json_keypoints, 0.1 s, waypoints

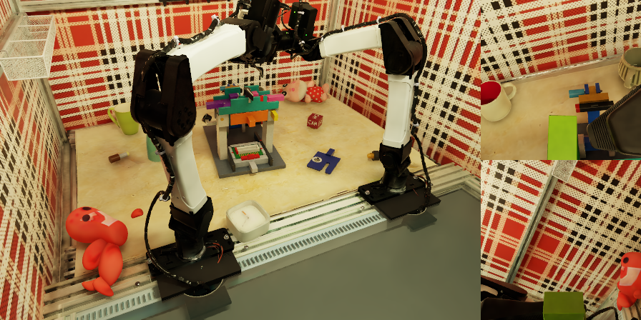R 341 18 375, -10 99 5, 42 8 -90, 42. L 319 55 364, 93 -10 -37, -17 -97 -16, 24. Camera -517 394 640, 75 -32 -58, -39 -92 0
{"right": {"points": [352.5, -101.1, 369.4, 328.2, 15.6, 403.0, 354.0, 20.8, 347.3]}, "left": {"points": [207.9, 66.5, 408.2, 315.2, 33.4, 360.7, 322.5, 76.0, 367.8]}}

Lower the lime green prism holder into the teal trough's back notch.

{"right": {"points": [352.9, -87.1, 368.4, 332.3, 30.7, 400.3, 358.2, 34.4, 345.6]}, "left": {"points": [208.5, 66.4, 408.8, 317.5, 45.7, 361.9, 320.7, 65.2, 365.1]}}
